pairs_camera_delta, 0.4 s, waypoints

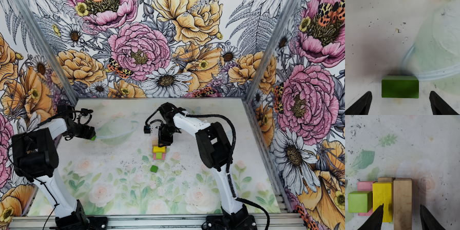R -64 138 968, -42 59 69, -1 -77 64, 52. L -465 96 998, 6 25 97, 98 16 -10, 82. Camera 884, 0 -65 -76

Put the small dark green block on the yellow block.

R: position x=-8 y=+19 z=-58 rotation rx=+1.4 ry=+3.5 rz=+6.1 grip=+1 | L: position x=+0 y=+0 z=-1 rotation rx=+0.0 ry=-0.2 rz=+0.0 grip=+1
